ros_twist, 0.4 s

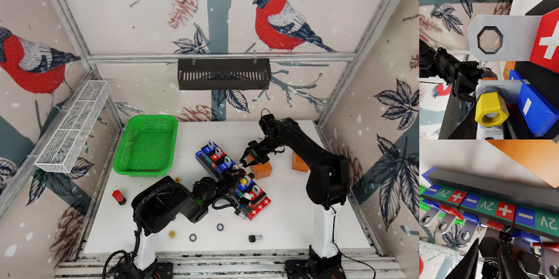R 379 -83 141, -12 64 -76, -77 -54 -34, 26. L 326 -63 138, 59 -80 -2, -1 2 -100, 31. Camera -111 72 887, 64 -1 -77, -2 -100 0

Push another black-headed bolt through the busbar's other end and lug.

right_twist: {linear: {x: -0.008, y: 0.010, z: -0.001}, angular: {x: 0.00, y: 0.01, z: -0.01}}
right_gripper: {position: 0.000}
left_twist: {linear: {x: 0.000, y: 0.000, z: -0.003}, angular: {x: 0.02, y: 0.01, z: 0.02}}
left_gripper: {position: 0.000}
